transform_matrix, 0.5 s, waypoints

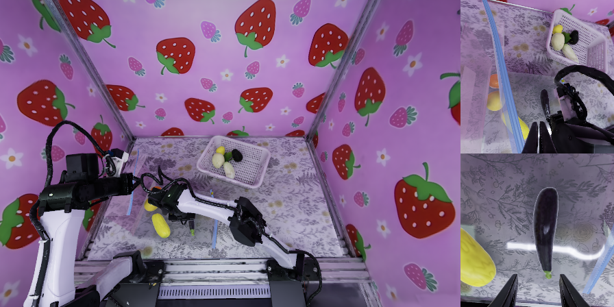R 198 129 100, 18 2 -98, 7 -100 -1, 44. L 239 265 318, 59 -35 -72, -14 -93 34, 3. Camera -110 -59 900, 63 -1 -78, -1 -100 0
right matrix: 0.982 0.067 0.179 0.198 0.063 -0.998 0.025 0.129 0.180 -0.013 -0.984 0.100; gripper: 0.044
left matrix: 0.794 -0.137 0.592 0.239 0.104 -0.929 -0.355 0.265 0.598 0.343 -0.724 0.318; gripper: 0.003

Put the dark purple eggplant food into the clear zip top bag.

right matrix: 0.982 0.067 0.177 0.192 0.067 -0.998 0.006 0.117 0.177 0.006 -0.984 0.142; gripper: 0.045
left matrix: 0.794 -0.137 0.592 0.239 0.104 -0.929 -0.355 0.265 0.599 0.343 -0.724 0.318; gripper: 0.000
